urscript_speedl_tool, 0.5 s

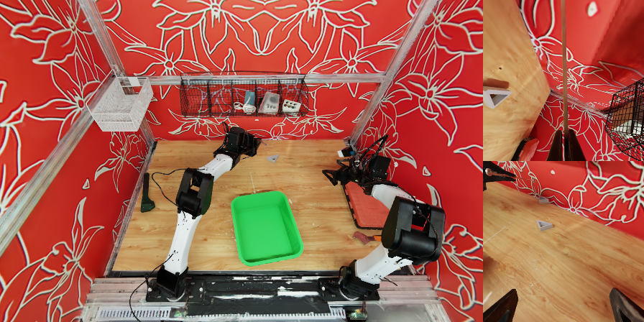R 388 712 564, -52 43 74, 82 -1 58, 92. L 80 712 731, 66 30 68, 0 -92 40, 3. Camera 873, -1 76 64, 100 1 0

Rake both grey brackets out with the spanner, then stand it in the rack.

speedl(in_tool([0.000, 0.000, 0.000, 0.00, 0.00, 0.00]), a=5) # right
rq_move(0) # right
speedl(in_tool([0.030, -0.017, 0.069, 0.00, 0.00, 0.00]), a=5) # left
rq_move(255) # left
